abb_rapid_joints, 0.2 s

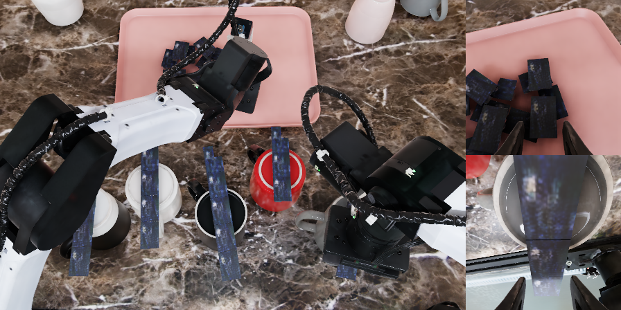R joints 39 73 58 -82 -7 53, 117 -181 133, -16 3 -99, -23 -97 0, 47. L joints -41 129 87 -5 -18 -18, 464 -24 36, 69 -18 -70, -26 -97 0, 39. Camera 5 -9 787, 38 -1 -93, 1 -100 2
T_ROB_R: MoveAbsJ [39.5,72.6,58.4,-81.6,-7.0,52.6], vmax, fine, tool0;
T_ROB_R: g_MoveTo 47.1;
T_ROB_L: MoveAbsJ [-41.1,129.1,86.6,-5.0,-18.0,-18.2], vmax, fine, tool0;
T_ROB_L: g_MoveTo 39.0;

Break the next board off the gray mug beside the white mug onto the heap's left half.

T_ROB_R: MoveAbsJ [38.2,73.1,59.1,-81.8,-7.6,51.2], vmax, fine, tool0;
T_ROB_R: g_MoveTo 48.1;
T_ROB_L: MoveAbsJ [-41.1,127.7,87.7,-7.4,-18.4,-18.6], vmax, fine, tool0;
T_ROB_L: g_MoveTo 40.2;
